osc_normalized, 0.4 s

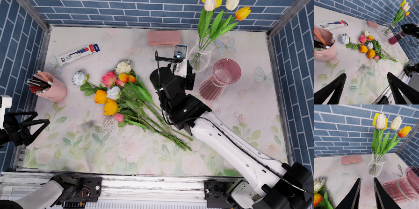R 436 -89 227, 90 -23 -36, -20 -97 14, 28. L 236 380 196, 59 -59 -54, -35 -80 49, 92. Camera 146 -9 747, 26 0 -96, 3 -100 1

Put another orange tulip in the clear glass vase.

[-0.151, 0.157, -0.049, -0.051, 0.337, 0.279, 0.38, 0.000, 0.000, 0.000, 0.000, 0.000, 0.000, -1.00]
